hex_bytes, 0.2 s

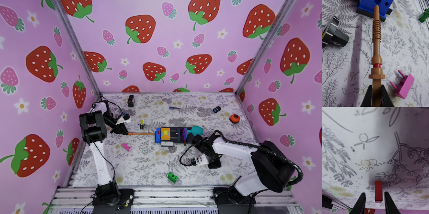R 303 852 288, 36 93 1, -7 2 100, 28. L -224 833 474, 71 65 -27, -1 -38 -93, 12. Camera 883, 0 77 64, 100 0 0

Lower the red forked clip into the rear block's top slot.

8127FD7FB800800800B51800800800800800800FFF
